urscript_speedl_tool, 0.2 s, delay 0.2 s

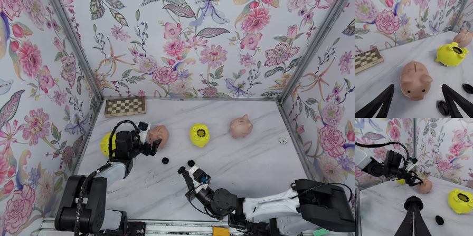R 13 685 302, -66 1 75, 75 -1 66, 1. L -134 756 511, 49 38 79, 85 -1 -52, 93. Camera 884, -1 77 64, 100 1 0

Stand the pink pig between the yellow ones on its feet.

speedl(in_tool([0.000, 0.000, 0.000, 0.00, 0.00, 0.00]), a=5) # right
rq_move(255) # right
speedl(in_tool([-0.017, 0.001, 0.067, 0.01, 0.00, 0.00]), a=5) # left
rq_move(0) # left
